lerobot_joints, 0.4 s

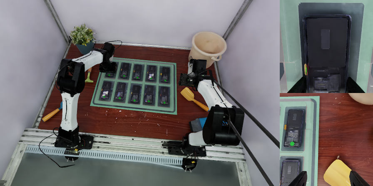R joints -1 82 55 -27 -1 2, 370 -309 122, 55 -1 -83, -4 -100 -2, 62. L joints -16 129 99 -45 -4 -13, 480 183 20, 27 -1 -96, -4 -100 0, 56. Camera -147 -45 872, 48 1 -88, 6 -100 2
{"right_j1.pos": -1.1, "right_j2.pos": 81.5, "right_j3.pos": 55.0, "right_j4.pos": -27.1, "right_j5.pos": -0.6, "right_j6.pos": 1.8, "right_grip.pos": 70, "left_j1.pos": -15.8, "left_j2.pos": 129.1, "left_j3.pos": 99.5, "left_j4.pos": -44.7, "left_j5.pos": -3.8, "left_j6.pos": -13.2, "left_grip.pos": 64}

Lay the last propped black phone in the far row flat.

{"right_j1.pos": -1.1, "right_j2.pos": 81.5, "right_j3.pos": 55.0, "right_j4.pos": -27.1, "right_j5.pos": -0.6, "right_j6.pos": 1.8, "right_grip.pos": 70, "left_j1.pos": -16.0, "left_j2.pos": 128.3, "left_j3.pos": 99.8, "left_j4.pos": -44.5, "left_j5.pos": -3.5, "left_j6.pos": -13.2, "left_grip.pos": 71}
